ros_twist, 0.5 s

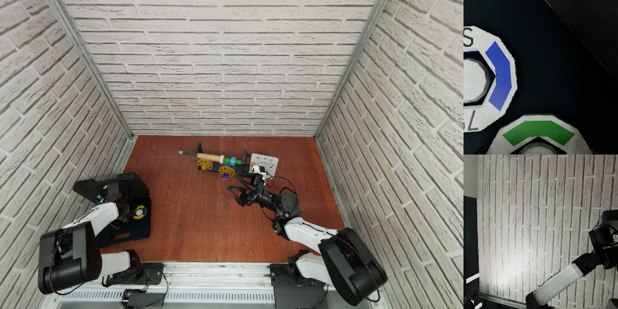R 236 -66 295, 35 89 29, 5 29 -96, 92. L 221 430 36, 22 42 -88, 89 -46 0, 66. Camera -112 -58 881, 63 0 -78, 1 -100 0

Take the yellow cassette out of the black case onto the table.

right_twist: {linear: {x: 0.000, y: 0.000, z: 0.000}, angular: {x: 0.00, y: 0.00, z: 0.00}}
right_gripper: {position: 0.093}
left_twist: {linear: {x: 0.001, y: 0.000, z: 0.000}, angular: {x: 0.00, y: 0.00, z: 0.00}}
left_gripper: {position: 0.076}
